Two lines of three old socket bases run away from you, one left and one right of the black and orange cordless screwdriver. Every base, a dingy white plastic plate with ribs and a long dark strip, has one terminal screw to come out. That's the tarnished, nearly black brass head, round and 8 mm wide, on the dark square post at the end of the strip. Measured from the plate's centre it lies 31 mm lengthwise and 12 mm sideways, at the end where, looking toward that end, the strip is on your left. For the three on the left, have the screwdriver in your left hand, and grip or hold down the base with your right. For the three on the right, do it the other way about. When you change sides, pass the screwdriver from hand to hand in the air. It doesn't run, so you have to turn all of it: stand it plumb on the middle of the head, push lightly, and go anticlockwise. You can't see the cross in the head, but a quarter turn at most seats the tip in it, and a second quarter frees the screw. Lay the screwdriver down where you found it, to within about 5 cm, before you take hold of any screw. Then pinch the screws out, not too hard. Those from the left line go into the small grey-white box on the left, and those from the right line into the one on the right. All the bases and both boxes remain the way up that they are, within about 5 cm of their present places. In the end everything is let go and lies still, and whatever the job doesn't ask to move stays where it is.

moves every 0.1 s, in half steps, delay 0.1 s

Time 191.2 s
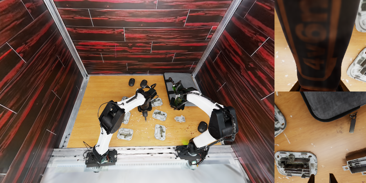C553 R570700356491599511592512463020 L515703356508599513599491510040

R519522479489500490500 L460538463480494520490
R515518480490500491500 L458542464480496520490
R512512484492500492500 L455548463481496521490
R508504492 L454550459479496522490
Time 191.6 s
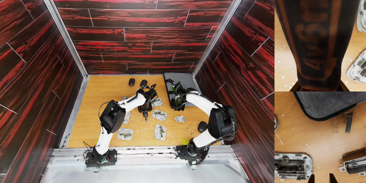C553 R572702354495600508593507463020 L516705356509599513599489510040

R504502494 L452550460479496522490
R500500496 L453548462479496522490
L453540462481496521490
L453534462481496521490
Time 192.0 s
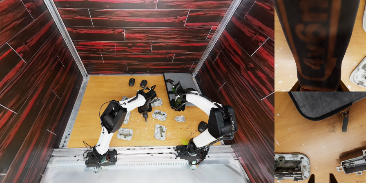C553 R572702353496600506593506463020 L516708356509599512599490510040

L452530460481496521490
L452528460481496521490
L452528460481496521490
L450528461481496521490
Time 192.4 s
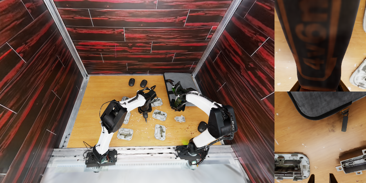C553 R572702353497600506593506463020 L516708355509599512599490511040

L453524462481496521490
L459518468485498520490
L468510472488498516490
L476504480492500512490
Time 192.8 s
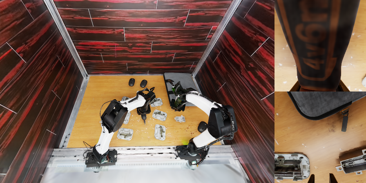C553 R572702353497600506593506463020 L513711352504600506599496513040

L483502486495500509490
L488500492498500505490
L495500498
hold
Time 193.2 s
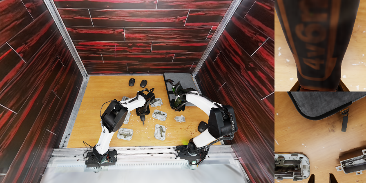C553 R572702353497600506593506463020 L511712351500600504599499513040

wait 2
L503504501
L503510501
L503512501
L503516501
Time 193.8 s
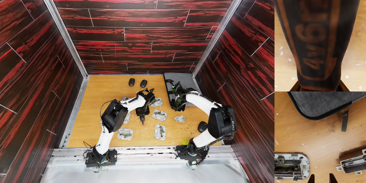C553 R572702353497600506593506463020 L510713350499600503599500513040

L504518505
L506516504
L506520504
L504522505
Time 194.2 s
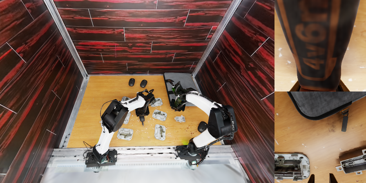C553 R572702353497600506593506463020 L510714350499600503599500513040

L504522505
L504528505
L500500500500500500490
hold
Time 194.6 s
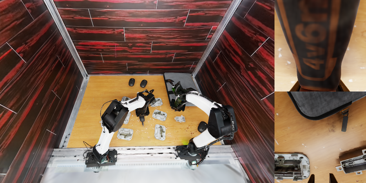C553 R572702353497600506593506463020 L510714350499600504599501513040

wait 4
L501500502500500500516
L501500502500500500516
L501500502500500500515
hold
hold
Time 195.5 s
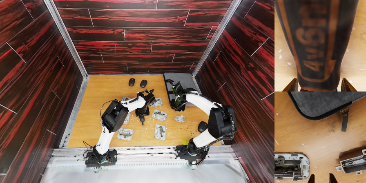C553 R572702353497600506593506463020 L510714351499600505599501513054

hold
L501480497
L501462497
L501434497
L498414495
L495430489
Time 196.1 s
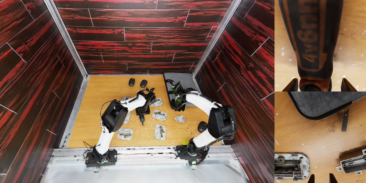C553 R572702353496600506593506463020 L511708353499600506599500513054

L491452484
L487476481
L491486484
L495488489
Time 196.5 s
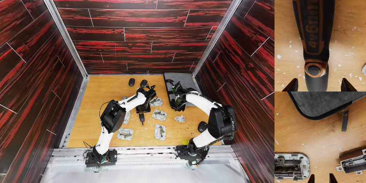C553 R572702353496600506593506463020 L510703352498600505599501513054

L496486491
L499488492
L499488494
L500492496
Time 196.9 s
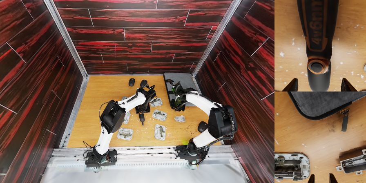C553 R572702353496600506593506463020 L510702351498600505599501513054

hold
L501504497
L501506497
L499506498
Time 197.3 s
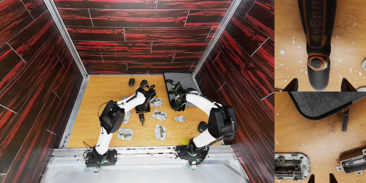C553 R572702353496600506593506463020 L510701351499600505599500513054

L499506498
L499506498
L499504498
L500504500
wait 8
R489502500 L491500489502502499500
R478506499 L481496478502504499500
R457510497 L463492460503508497495
R438514494 L457476451509512491495
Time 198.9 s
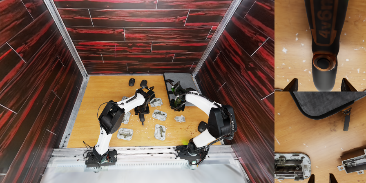C553 R570703353496600505593505463020 L506704347497600502599503512053

R439514496 L452472447512516488490
R445512500 L453476448514518487493
R453510503 L457484451514518487500
R462508504 L454494450512518488491
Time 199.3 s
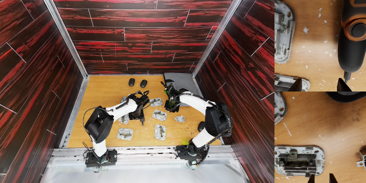C553 R560705351496600504593505464020 L496701335501600506600499505044

R471506504 L454496450510518489491
R477506503 L454498450510518489495
R486504502 L472496471509512491500
R493514503 L472498471509512491483
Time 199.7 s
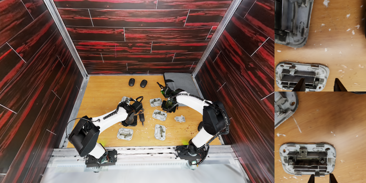C553 R556706352495600505593506463020 L486702325504600508600496497036

R499524503 L467500464509514491483
R501534502 L451506447509516491491
R504532498 L464500463508512492500
R506526493 L468498468506512493500
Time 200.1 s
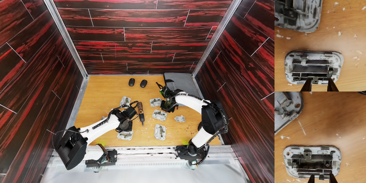C553 R555708353495600506592507462020 L479702317509599511599492491019

R506516493 L472502471504512494500
R506514493 L466506463505512496500
R507514490 L478500475503508497500
R509514490 L482500479503508497500
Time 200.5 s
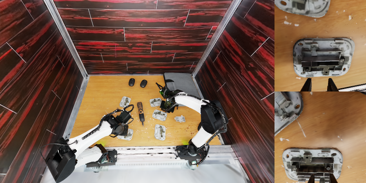C553 R554708353495600506592508462020 L475703312512598514599490486019

R507512490 L483502481501506497500
R505506496 L480504478500506500500
L487508486
L495512493
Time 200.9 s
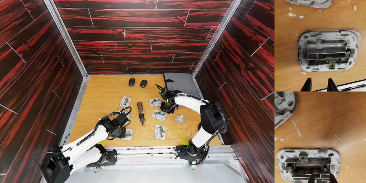C553 R555710352496600506593506463020 L472703310513598515598490484019

L498518496
L501518502
L504518505
L505516507
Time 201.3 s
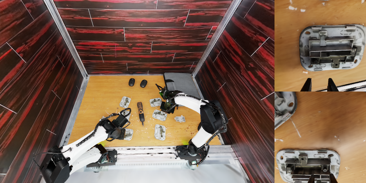C553 R555710352497600506593505463020 L471706308511598513598491483019

L505510507
L508504508
L506502508
L505502507
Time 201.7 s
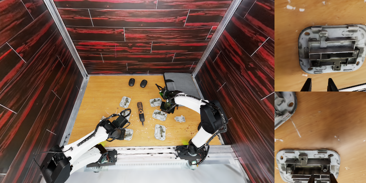C553 R555710352497600506593505463020 L471707308512598513598491483019

L504502505
L503502503
hold
hold
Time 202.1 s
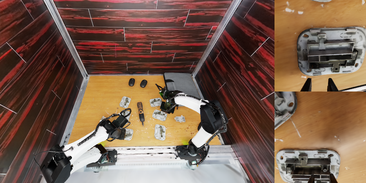C553 R555710352497600506593505463020 L472707309512598514598490483019

hold
hold
R503508497498498501500 L494500507
R505514496496498500500 L489500514499498503500
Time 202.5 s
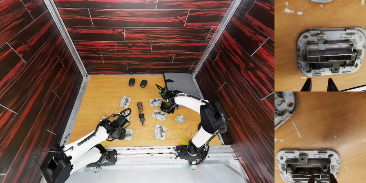C553 R555710352497600506593505463020 L472707309513598514598490483019

R505520496495498498500 L490506513493500505500
R502520499495500498500 L498510510491502509500
R501512502 L506504508493504505500
R499508503497500499500 L510498513495502504500
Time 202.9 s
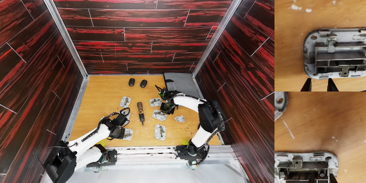C553 R556713351499600502593502462020 L469711309507600507599495484019

R499508503497500499500 L514496516495502504500
R499506503 L511496515
R497502503 L509498511497500503500
R498500505500498500500 L509496509497500503500
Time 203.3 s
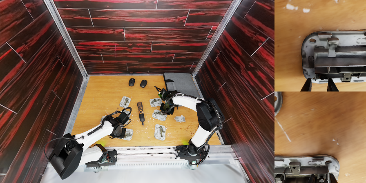C553 R556715351500600501593501462020 L469712310504600503599497484019

R496500506 L509496511
R496498506 L509496511497500503500
R496496506 L509496509
R496494506 L509494509
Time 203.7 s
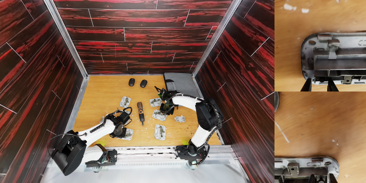C553 R556715350500600500593500462020 L470713310501600500599499484019

R496494506 L508496508
R496494506 L508494508
R496494506 L508494508
R496496506 L508496508
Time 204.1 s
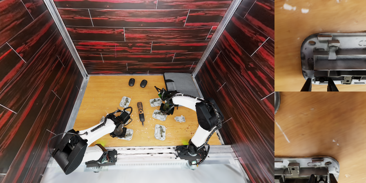C553 R556715351500600501593501462020 L470713310501600500599499484019

R499498503 L505496507
L502496505
L501496502
hold
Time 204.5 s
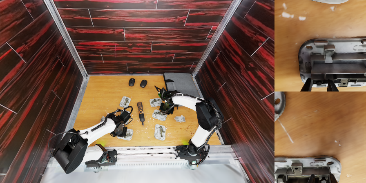C553 R556715351499600501593501463020 L471712312503600502599498484019

hold
hold
hold
hold
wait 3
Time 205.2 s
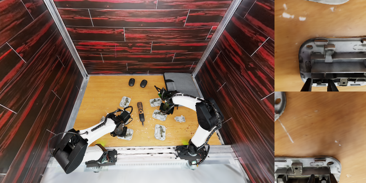C553 R556715351499600501593501463020 L471712312502600501599498484019

hold
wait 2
R501502497498500501500 L499500503
R501502497498500501488 L501500502502500499487
R501502497498500501488 L501500502502500499487
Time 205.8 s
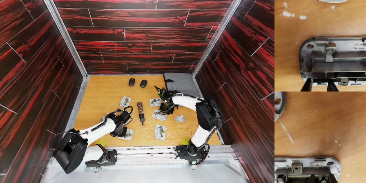C553 R556715351499600501593501463013 L471712312502600501599498484011

R501502497498502501495 L501500502502500499495
hold
hold
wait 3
R497498499 L501498502
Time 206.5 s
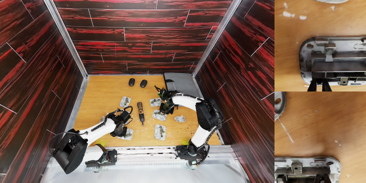C553 R556715351499600501593501463007 L471712312502600501599498484006

R498494501 L502494504
R498486501 L502488504
R498480501 L502480504
R497470503 L502472504
R496464506 L500468500
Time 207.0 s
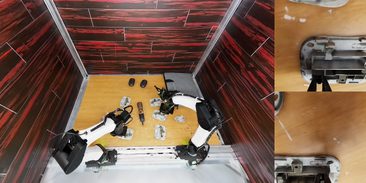C553 R556714350500600499593500463007 L472710313503600503599497484006

R504458505 L486472502498496501500
R512456501 L474478505497490503500
R528452494 L456482515495482504500
R541448493506502504500 L445482524495476502500
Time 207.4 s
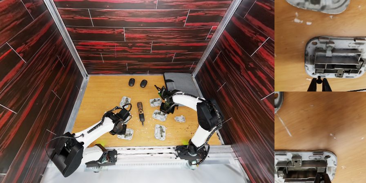C553 R557711350500600497593499462007 L469706315503600503599497490006

R559450485508502503500 L435482535495472502500
R572460475504502500500 L429484538495470502500
R562472473 L445488529494478501500
R565484474502498499500 L446496526492478501500
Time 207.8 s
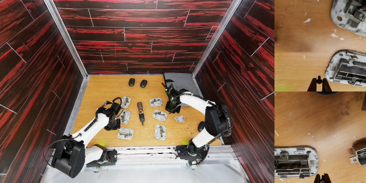C553 R568705348499600500591501458007 L458703322502600505599497511006

R570494471502498499500 L444502527491478500500
R570498471 L445502529491476500500
R566496477504498500500 L441502535493474499500
R560496482507496501500 L438502538495472498500
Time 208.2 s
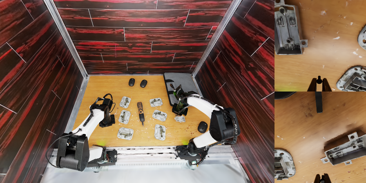C553 R579705343500600498589499455007 L448703327501600503596499527006

R548498485507496501500 L447502534495476498500
R538498492507494501500 L453504532496480500500
R527496497507494501500 L461504530497482499500
R522496499507494501500 L464504527497484499500
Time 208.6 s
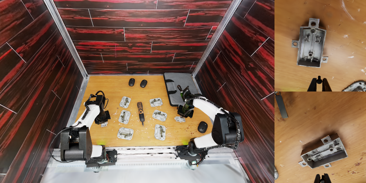C553 R586706340500600497589499454007 L439703333500600501591499542006

R512506503509494500500 L470504522497486497500
R505514507509494500500 L479504518497490497500
R501518506509496500500 L482506514497492497500
R500512511509496500500 L489506509497494497500
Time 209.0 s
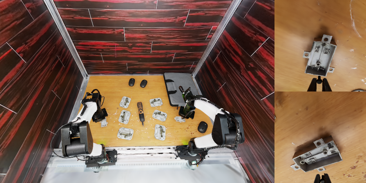C553 R588709339499600497589499455007 L434702336500600502588499548006

R500506511509498500500 L493506505497460497500
R499500512507498501500 L498506505498424496500
R500500509506498499500 L499506503498392496500
R499498507 L499506503498376496500
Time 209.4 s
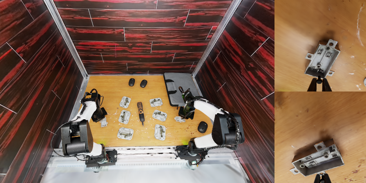C553 R588710339499600498589500455007 L433702336500600502572499569006

R501498506 L499512503497406497500
R502498504 L500518500497440497500
L500524500497470497500
R501496502 L499528498495484498500
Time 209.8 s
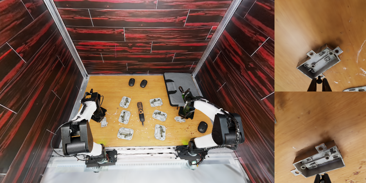C553 R588710340499600499590500456007 L433703338499600504542497590006

R501496502 L501532493493492499500
R501496502 L501528488492494497500
L501524487492496497500
L501518487493498499500
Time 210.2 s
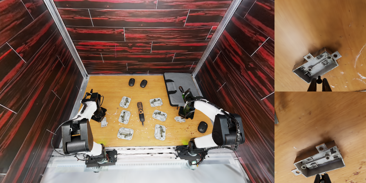C553 R588710340499600501590501456007 L433704338499600504540496592006

L501518487492498497500
L502518486492498497500
L501518487492498497500
L501514487493498499500
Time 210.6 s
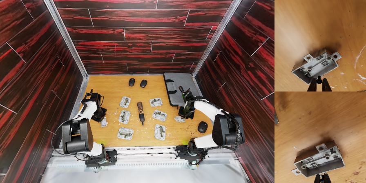C553 R588710340499600501590501456007 L433705338500600503539497592006

L500510491
L500504496
hold
hold
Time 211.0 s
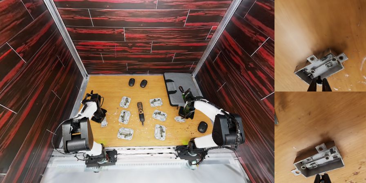C553 R588710340500600501590501456007 L433707337500600501539499592006

hold
R499510498 L499510494497502499500
R501520497500498500500 L498520486
R499526498 L497526488
R501526502 L498526495
R500520504 L500514504
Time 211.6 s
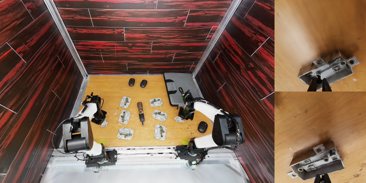C553 R588712339500600500590500456007 L433710334500600499538501593006

R500514504 L499506507504504500500
R500510504 L501500506
R499508503 L500498504
R500510500496498502513 L501498502503504501513
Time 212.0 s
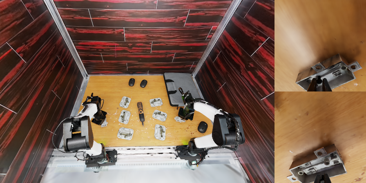C553 R588713340499600502590501456007 L433711335500600500538500593006

R500510500496498500513 L501498502502504499513
R500508500496498500508 L501496502500504500508
L501496502
L501496502
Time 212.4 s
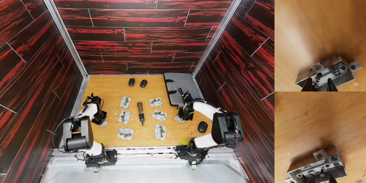C553 R588714340500600500590500457019 L433712334500600500539500592018

L499496503
R499482503 L499480503
R499466503 L499464503
R490462513503498501500 L509462511
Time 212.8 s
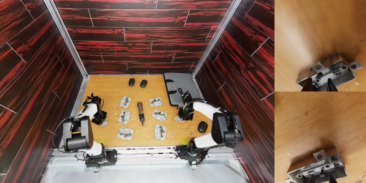C553 R588713340500600499590500457019 L433711334501600499539501592018

R483462521503494501500 L518464521504498500500
R467468534503486501500 L536470532
R455472546501480502500 L551474541
R446480557500476500500 L560476552502492499500
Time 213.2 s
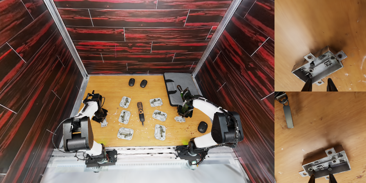C553 R584708346499600502593501463019 L437705339500600502541498591018

R443482560500474500500 L562486556499488498500
R446484557500476500500 L557492549497486499500
R447488558500474500500 L559494548497488499500
R447492558500474500500 L561496550499488498500
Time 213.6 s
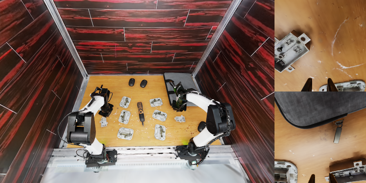C553 R576707356499600503597502476019 L447704348501600503540497592018

R448494556500474500500 L560498548500488500500
R446494557500474500500 L561500550500488500500
R445494559500472500500 L562502551498488501500
R445496559499472498500 L560502552498488501500
